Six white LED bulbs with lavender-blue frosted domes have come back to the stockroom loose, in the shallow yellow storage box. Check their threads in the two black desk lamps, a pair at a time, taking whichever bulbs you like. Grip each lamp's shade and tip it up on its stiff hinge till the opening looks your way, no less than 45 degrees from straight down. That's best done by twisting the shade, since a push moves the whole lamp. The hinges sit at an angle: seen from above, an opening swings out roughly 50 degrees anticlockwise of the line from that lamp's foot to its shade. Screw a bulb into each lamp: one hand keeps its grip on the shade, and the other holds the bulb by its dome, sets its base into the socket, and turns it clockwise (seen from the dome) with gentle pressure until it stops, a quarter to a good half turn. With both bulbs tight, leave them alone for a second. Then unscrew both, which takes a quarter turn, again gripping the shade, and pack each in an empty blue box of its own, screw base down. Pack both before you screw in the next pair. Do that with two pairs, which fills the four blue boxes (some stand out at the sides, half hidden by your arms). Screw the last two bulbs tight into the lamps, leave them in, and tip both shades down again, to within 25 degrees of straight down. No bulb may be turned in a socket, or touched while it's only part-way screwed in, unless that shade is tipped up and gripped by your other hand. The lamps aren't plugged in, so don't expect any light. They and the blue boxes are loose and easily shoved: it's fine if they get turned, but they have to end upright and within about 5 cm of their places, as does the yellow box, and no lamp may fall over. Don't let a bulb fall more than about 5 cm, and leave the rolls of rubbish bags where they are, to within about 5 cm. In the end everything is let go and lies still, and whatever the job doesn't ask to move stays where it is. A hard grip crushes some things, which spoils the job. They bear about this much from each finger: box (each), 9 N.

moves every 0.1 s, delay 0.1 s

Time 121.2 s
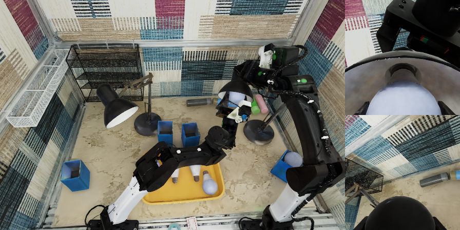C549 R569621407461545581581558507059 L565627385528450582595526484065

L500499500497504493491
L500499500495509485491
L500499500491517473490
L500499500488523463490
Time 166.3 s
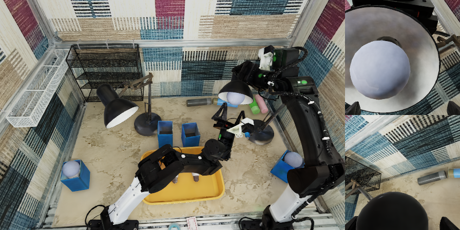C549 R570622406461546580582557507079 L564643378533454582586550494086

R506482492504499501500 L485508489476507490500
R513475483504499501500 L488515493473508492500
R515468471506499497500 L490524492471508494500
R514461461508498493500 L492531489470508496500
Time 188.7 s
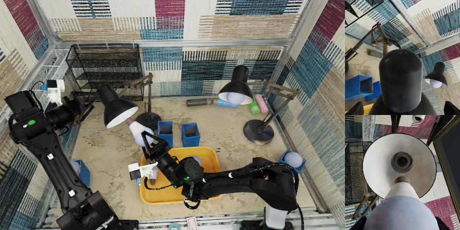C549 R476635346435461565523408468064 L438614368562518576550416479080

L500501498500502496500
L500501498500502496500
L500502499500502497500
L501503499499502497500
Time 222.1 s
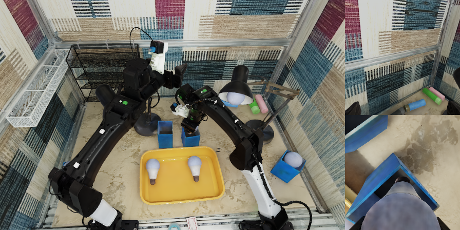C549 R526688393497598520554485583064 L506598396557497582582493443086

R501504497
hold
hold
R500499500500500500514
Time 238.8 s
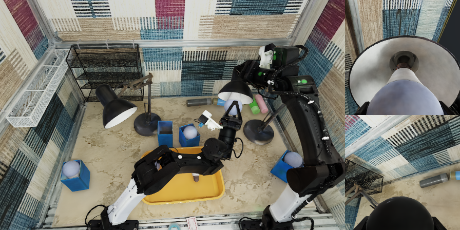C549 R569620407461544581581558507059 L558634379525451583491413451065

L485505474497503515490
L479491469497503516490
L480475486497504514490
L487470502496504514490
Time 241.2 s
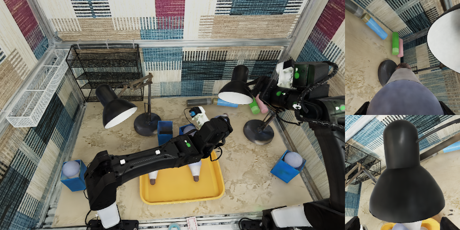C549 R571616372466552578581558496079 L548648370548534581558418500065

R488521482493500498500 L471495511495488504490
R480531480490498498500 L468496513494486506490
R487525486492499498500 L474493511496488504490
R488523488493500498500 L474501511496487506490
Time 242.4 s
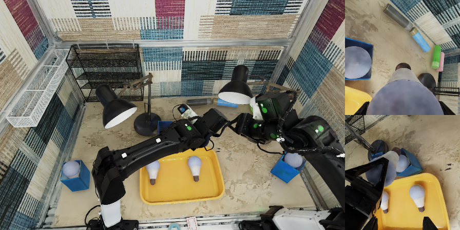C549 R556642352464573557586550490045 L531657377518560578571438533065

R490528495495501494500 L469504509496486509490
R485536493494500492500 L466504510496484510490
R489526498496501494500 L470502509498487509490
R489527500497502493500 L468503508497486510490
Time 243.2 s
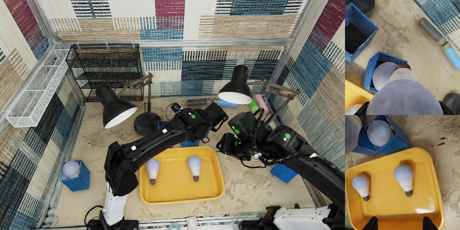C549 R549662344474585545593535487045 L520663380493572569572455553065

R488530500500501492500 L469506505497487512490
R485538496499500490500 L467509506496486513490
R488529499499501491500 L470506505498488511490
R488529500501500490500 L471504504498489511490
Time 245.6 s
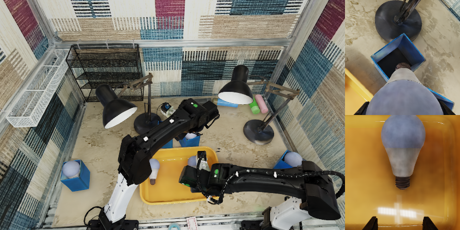C549 R531701332495588547600502507045 L504671383463575555564479573065

R502505503503499495500
R503505503503499495500
R503505503503499495500
R503505503503499495500
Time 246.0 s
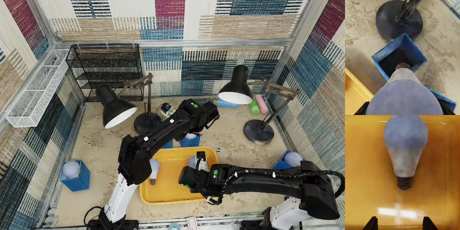C549 R531701333495588548600502507045 L504671383462575554565480574065

R503504502502499495500
R502503501501499497500
hold
hold
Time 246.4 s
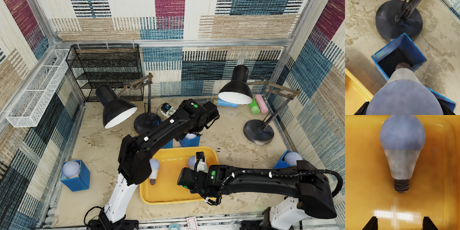C549 R531702333498587549600498507045 L504671383463575554565479573065

hold
hold
R499512504500501499500 L496498502495502497490
R498523509500503499500 L491496505491503494490
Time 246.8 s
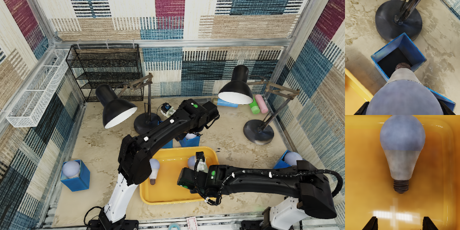C549 R531703333498587549600498508045 L504671384463575554565479573065

R497530516500503500500 L486494508486505490490
R497530522500503501500 L484490509483508487490
R495523524500502504500 L488497511485508486490
R492520521501501505500 L492507511486508487490
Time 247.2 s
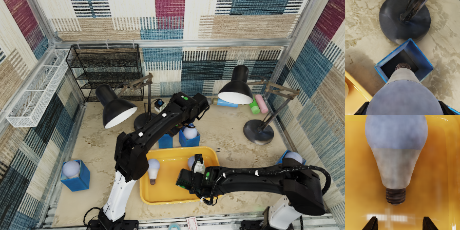C549 R533713338503587549600493505045 L496673389469585543564486576065

R491516515500499505500 L497516511487507488490
R491513511500499504500 L501521510488506488490
R492510509499499504500 L503521509489505489490
R493507506499500504500 L507518506492505492490
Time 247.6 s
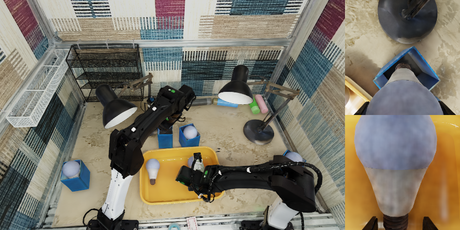C549 R532717342502586550600494506045 L492678393478591534564488576065

R495505504498500503500 L508518505493504494490
R496503502498500503500 L508520504493504495490
R497502501498501503500 L506521504493503496490
R497502501498501503500 L503520504494502496490
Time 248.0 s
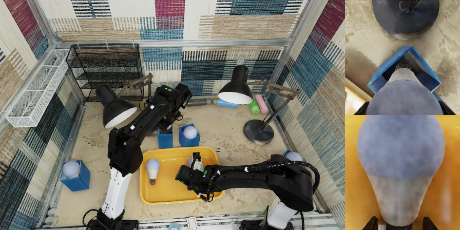C549 R531718342501586551600495507045 L492681394482594530565488575065

R497502500498501503500 L504515503495502497490
R498502500498501502500 L505514502496502497490
R498502499 L506513503497502497490
L505515504497502497490
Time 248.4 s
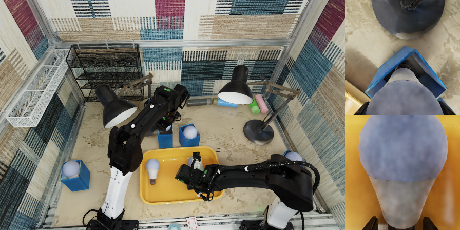C549 R531718343500587550600496506045 L492684395483594528565489575065

L504515504497501497490
R499499500500500501469 L504513503497501497490
R500499501500500501469 L505510502497501497490
R500499501500500501484 L505509501497502498490
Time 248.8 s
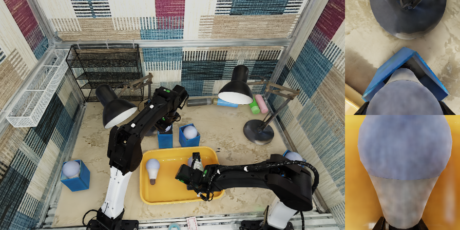C549 R530719342500587549600497506027 L492686395484595527565489575065

R500499501500500500490 L505508501497502498490
R500499500500500500490 L505508501497501498490
R501499500500500500490 L505508501498501498490
L504506501
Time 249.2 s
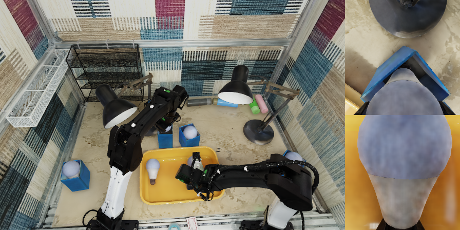C549 R530719342499587549600497506024 L492687395485595526565490575065

L503502501
hold
hold
hold
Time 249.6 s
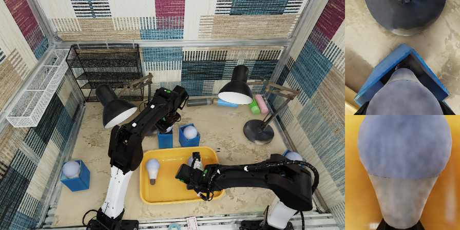C549 R530719343499587549600497506024 L493688396486596526566489574065

hold
hold
hold
hold
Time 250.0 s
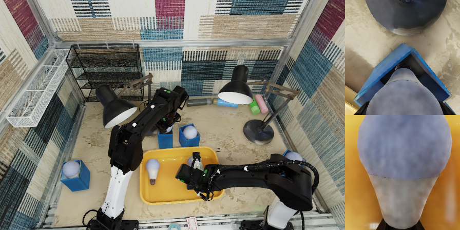C549 R530719343499587549600497506024 L493688396486596525566490575065

hold
L500498500500500500514
L500498500500500500507
R500485500
R500471500
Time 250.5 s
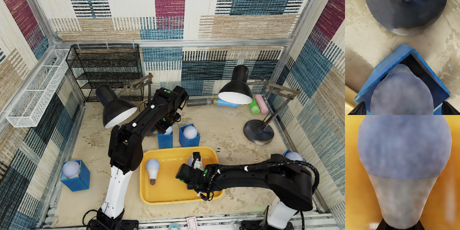C549 R531719342500587548600497506024 L493688396486596525566490575072

R497460500501496500490 L502486495503500502500
R492454501502493501490 L505474491506500504500
R490465499502485501490 L507462484509499502500
R491478497503479499490 L508454478510498499500
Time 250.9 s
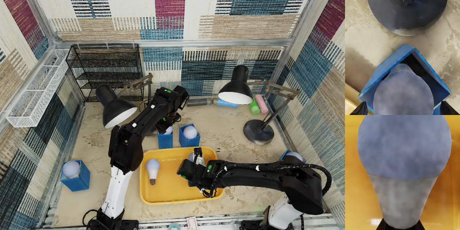C549 R531707343496587549599499510024 L494685394484595527567490574072

R491488498504474498490 L504457469509496489500
R490493499506472498490 L499459464508494481500
R487493502508471499490 L500467459506495475500
R484490505510470501490 L509471461507496470500
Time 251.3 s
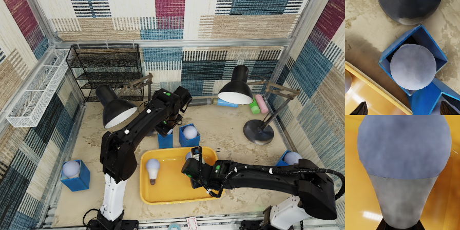C549 R531706341487586549594495534024 L494676382494595532563479575072

R482487507512471502490 L517480463506499468500
R482485507513471502490 L522485462505501468500
R481484507514471502490 L522489466504501467519
R481484507515471502490 L521490469504501466519
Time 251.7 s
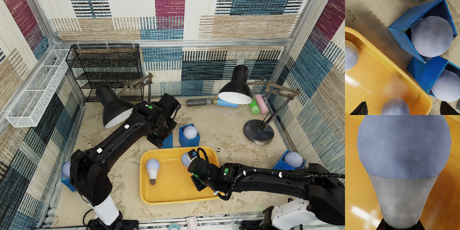C549 R529704342475582551582489557024 L494674369517592534554462575081

R482483507517472502490 L518492471503501465510
R481482507518473503490 L516493471503501465500
R482480507519473503490 L513492473504501464500
R482479507520474503490 L512490475505502464500
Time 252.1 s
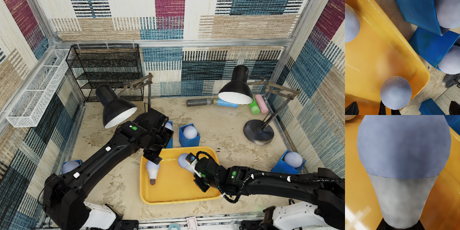C549 R528702343463576553565480573024 L494677357542584534542449575090

R482477506521475502490 L512488476506503464500
R482477505522475502490 L511487476507504464500
R482476505522477502490 L511487476508506466500
R484477505521479503490 L511486478509507469500
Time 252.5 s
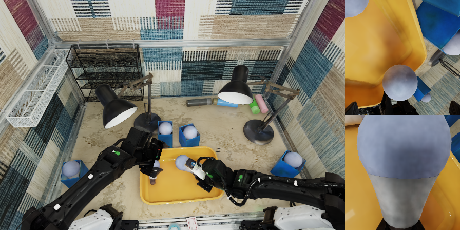C549 R527700344454569556549467581024 L493680348562570536527438574090

R484477505519482503490 L512483483509507473500
R485478505518485504490 L511482487509507477500
R485478504516487504490 L510483489508506481500
R487480504514488504490 L508484490507506484500
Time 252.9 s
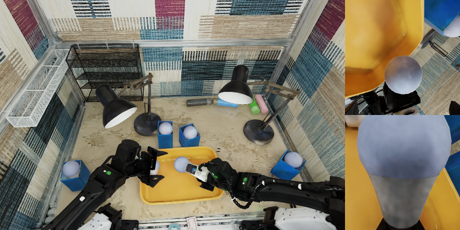C549 R526698344446562558533453582024 L494681342577552537514430570090

R487480504513490504490 L507486490507506486500
R488481504511492505490 L506486493506505488500
R488481502511491505490 L506488493506505489500
R489481502512491505490 L505488492506505489500
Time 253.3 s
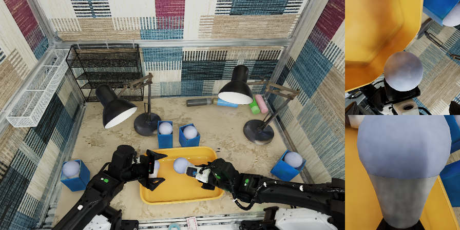C549 R526696345443558558526446580024 L494681339582545536510427568090

R489481502511492505490 L505489493506504490500
R489482502510492505490 L504488495505504491500
R489482502510493505490 L505487497505503493500
R490483502508495505490 L505487498505503494500
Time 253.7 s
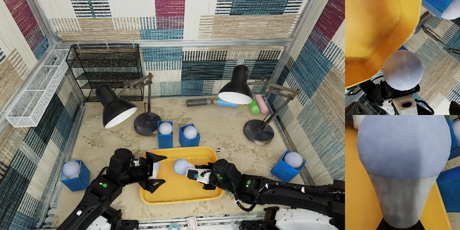C549 R526695345440554559521440577024 L494680338584540536507425565090

R489484502506496506490 L505489498504503495500
R489484502505497506490 L504490498504503495500
R489485502504497506490 L504491498503502496500
R490486502504497506490 L503494499502502497500
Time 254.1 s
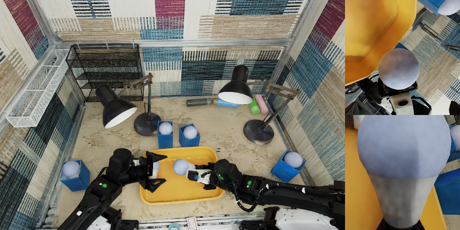C549 R525694345439553559520438576024 L495679338586537535506424564090

R491487502503498506490 L502496499
R493490501502499504490
R496494501
R498497501
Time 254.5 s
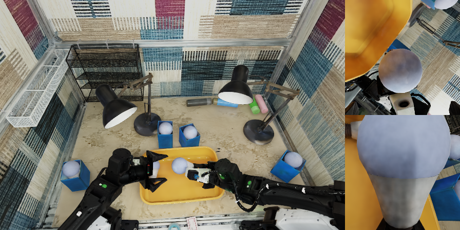C549 R524691345436549560521437575024 L496677338587534535505422563090

R499498501
hold
hold
hold
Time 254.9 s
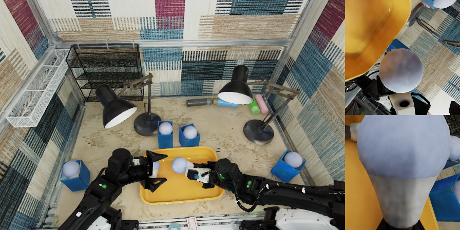C549 R523691345436548560522437574024 L496677338587534535505422562090

hold
hold
hold
hold
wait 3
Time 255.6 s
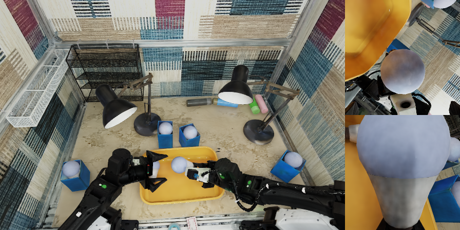C549 R523690345436548560522437574024 L495677338587534535505422562090

L506503504497501503500
L512504508493503504500
L521505513490505506500
L524499516491505506500
L522493513495505504500
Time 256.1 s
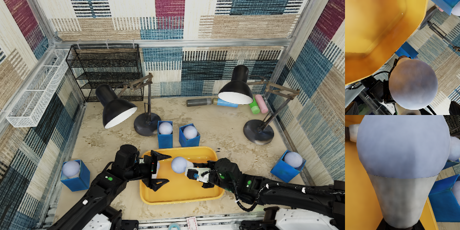C549 R523691345436548560522437575024 L501683340586545525514432572090

L518494511497504503500
L515495508498503502500
L514498507498503502500
L512499506499502502500
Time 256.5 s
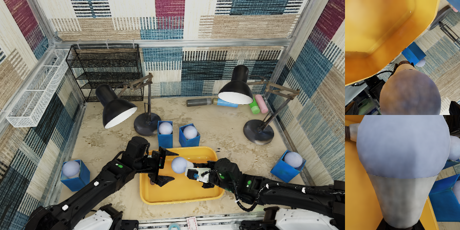C549 R523691345436549560522437575024 L506684342585549518520438576090

L509495506
L508494506501501500500
L509494507501501500500
L510496508500501501500
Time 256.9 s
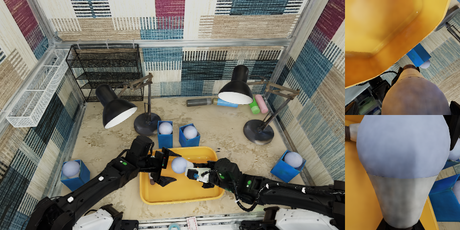C549 R523691345436549560522437575024 L507686342584551515522440577090

L511496507500502500500
L509493507
L506492506
L505490505503500499500
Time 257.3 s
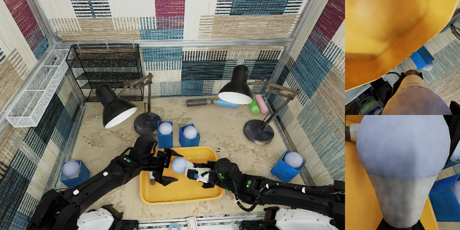C549 R523691345436549560522437575024 L509688342584553513525443578090

L505489505503500498500
L505489505503500498500
L505489506503500498495
L504491505503500499495
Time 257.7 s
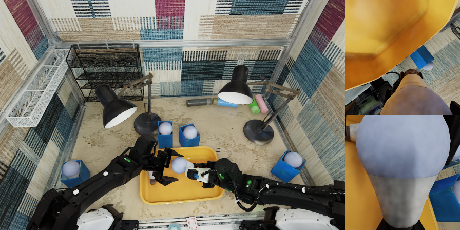C549 R523691345436549560522437575024 L510686343584552513524442577089

L503495504502500500490
L501500502501500500490
L500502501500500501490
L499502500500500500490
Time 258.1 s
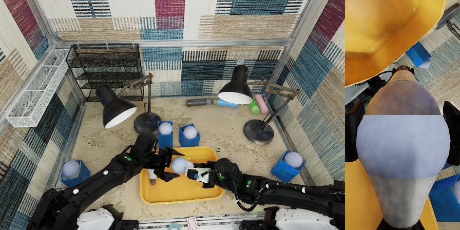C549 R523691345436549560522437575024 L510685344585551514524440576075

L499501500500500500490
L499501500500500500490
L499501500500500500490
L500501499500500500492
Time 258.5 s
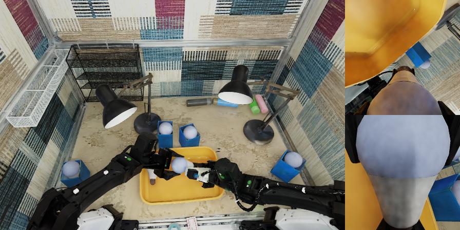C549 R523691346436548560522437574024 L510685344585552514524440576064

L500501499500500500495
R500500500500499500533 L500501499500500500495
R500500500500499500533 L499501500500500500505
R500500500500499500521
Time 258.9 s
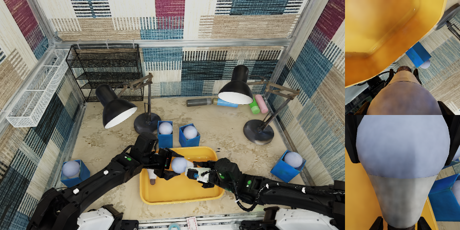C549 R523691346436548560522437575056 L510685344585552514524440576064

hold
R509494492
R518488484
R524475487496504503500
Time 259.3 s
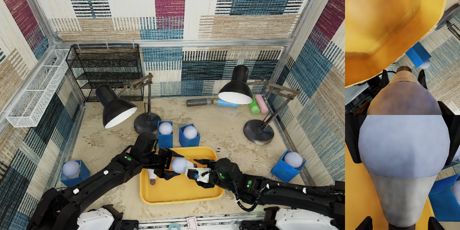C549 R524689345435548560522437574056 L510685344585552514524440576064

R525472493490508503500
R519488498488508500500
R517488506485510501500 L506497504504500500500
R518489512482513503500 L513493509509500500500
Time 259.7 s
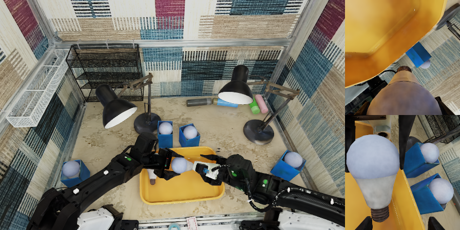C549 R529676344435546561531442576056 L510685344585551514524440576064

R515490510484511503500 L512493511509499500500
R514484510484512506500 L520486518515497498500
R516485510482512506500 L526478527520496497500
R514490508484510505500 L525477525519496496500
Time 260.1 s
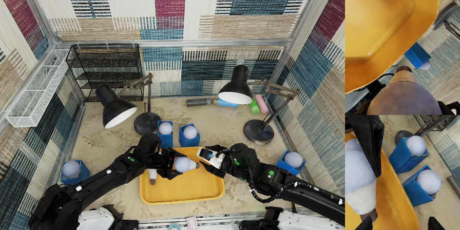C549 R534669349440550563545455577056 L515685346584551519525433570064

R515485509484512506500 L527471530521494495500
R516485507483512507500 L529466532523492493500
R514488506484510506500 L527467528521493494500
R519482508484513508500 L530463531523490492500
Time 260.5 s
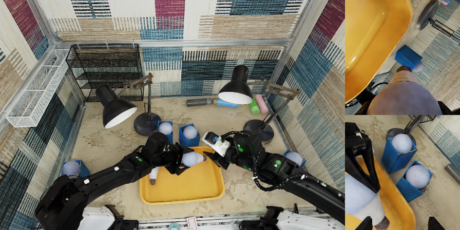C549 R537661353444552564556467576056 L522681351585546528522423559064

R521481507483514510500 L532459533525488490500
R525475509481517512524 L537454535526486488500
R526471508481518514524 L537450536527484486500
R527472505481518514513 L534445535527481483500
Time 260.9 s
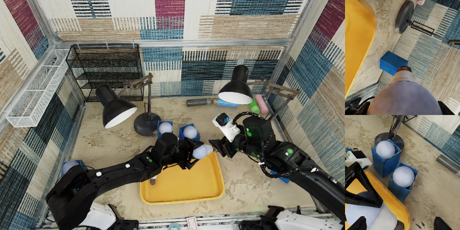C549 R545648359448553567573486567079 L534674358584533543513410542064

R528475503481518515500 L531442533526479481500
R529478502482518515500 L527441530523478479500
R530478501483518516500 L523440528522477478500
R530477501484518516500 L518441523519477476500
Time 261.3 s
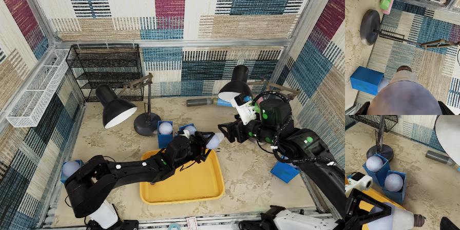C549 R554637362453553571584504554080 L543666363580514559498403526064

R530475500485519517500 L515443519517477475500
R528475501487518517500 L510448512514478474500
R527477501489517517500 L506451507511479473500
R520487500490513514500 L500459505508483477500
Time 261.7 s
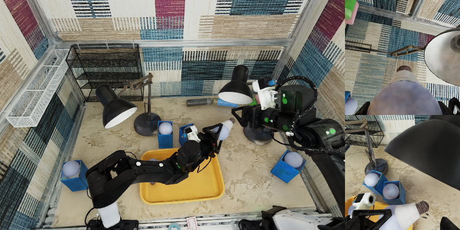C549 R565624365459550576591525532080 L550654366566488574474404507064

R516488507492511513500 L498464502506485478500
R514486514494510513500 L497467500505486479500
R516481521496510514500 L499471496504488479500
R513484528497508513500 L499476495502489481500
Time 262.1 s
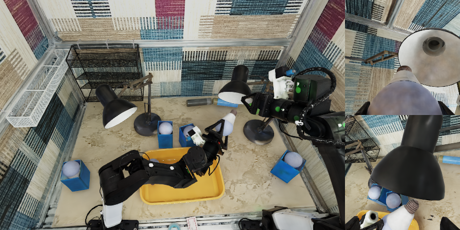C549 R571616370463547580590538520080 L551647365553473580457410498064

R509489533497506513500 L497479496501490482500
R506493536497504512500 L497481498500491484500
R504496529498503509500 L497485499500493487500
R502496525499502508500 L499489500500495490500
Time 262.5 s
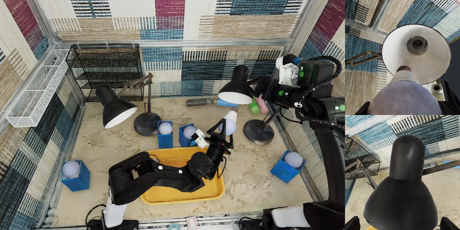C549 R574614381463546581587549512080 L551643363542465583445417493064

R501495521501501506500 L500492501500496493500
R502495521501501506500 L502493502500497494500
R502497521501501505500 L503494501500498495500
R502499518500501504500 L504495501500499496500
